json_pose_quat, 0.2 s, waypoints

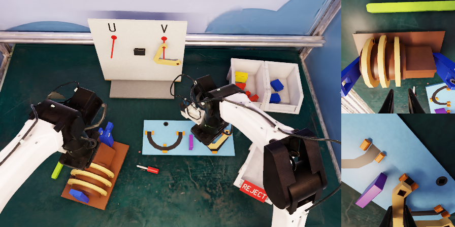R 354 -147 44, 0 4 -100, 67 -74 -3, 13. L 261 193 122, 2 -1 -100, 95 -31 2, 21. Camera -2 -3 859, 48 -4 -88, -2 -100 3
{"right": {"position": [0.354, -0.147, 0.044], "rotation": [0.018, -0.932, -0.361, -0.007], "gripper": 0.013}, "left": {"position": [0.261, 0.193, 0.122], "rotation": [0.008, 0.808, 0.589, 0.005], "gripper": 0.021}}

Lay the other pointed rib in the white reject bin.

{"right": {"position": [0.354, -0.154, 0.031], "rotation": [-0.002, -0.931, -0.365, 0.001], "gripper": 0.000}, "left": {"position": [0.258, 0.194, 0.121], "rotation": [0.000, 0.805, 0.593, -0.001]}}
